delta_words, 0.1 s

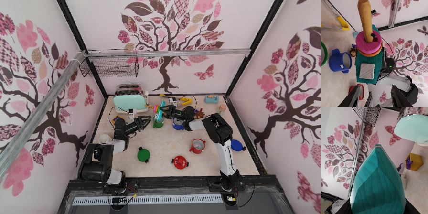R -2 680 546, -97 -18 15, -14 95 27, 58. L -81 673 469, 84 0 54, 13 -97 -20, 44. Camera 879, -1 76 65, 100 1 0

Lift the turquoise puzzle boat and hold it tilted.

R right 20 up 25 away 28 tipaway 12 cw 8 tipright 2 close 41 L left 1 down 7 near 4 tipnear 2 cw 1 open 1
